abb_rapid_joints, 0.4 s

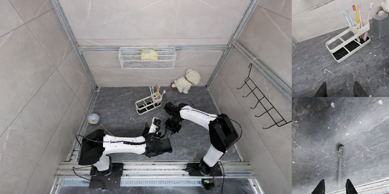R joints 34 99 68 -61 -14 69, 220 -107 73, -18 17 -97, -59 -81 -3, 30. L joints -79 91 60 -44 -72 -54, 214 38 199, 95 10 -29, -1 -94 -33, 33. Camera -135 56 877, 65 1 -76, 0 -100 -1
T_ROB_R: MoveAbsJ [34.4,99.5,67.6,-61.3,-13.8,69.2], vmax, fine, tool0;
T_ROB_R: g_MoveTo 30.0;
T_ROB_L: MoveAbsJ [-79.2,90.9,60.4,-44.4,-72.5,-53.6], vmax, fine, tool0;
T_ROB_L: g_MoveTo 33.2;

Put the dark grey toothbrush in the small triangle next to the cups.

T_ROB_R: MoveAbsJ [34.3,100.1,67.2,-61.9,-13.8,69.6], vmax, fine, tool0;
T_ROB_R: g_MoveTo 30.5;
T_ROB_L: g_MoveTo 33.6;
